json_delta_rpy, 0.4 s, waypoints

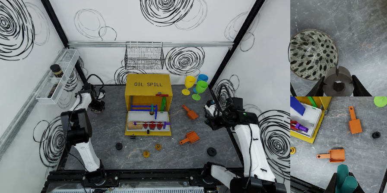R 244 -313 230, 43 16 -89, 35 -94 0, 21. L 434 374 100, 30 -9 -95, -30 -96 -1, 44. Camera -119 63 901, 64 -2 -77, -1 -100 1

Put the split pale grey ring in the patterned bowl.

{"right": {"position": {"x": 0.5, "y": -0.2, "z": 0.2}, "rotation": {"roll": 0.1, "pitch": -0.1, "yaw": 0.8}, "grip": 0.10}, "left": {"position": {"x": 39.6, "y": 35.2, "z": -8.0}, "rotation": {"roll": -0.5, "pitch": -1.4, "yaw": 2.1}, "grip": 0.35}}
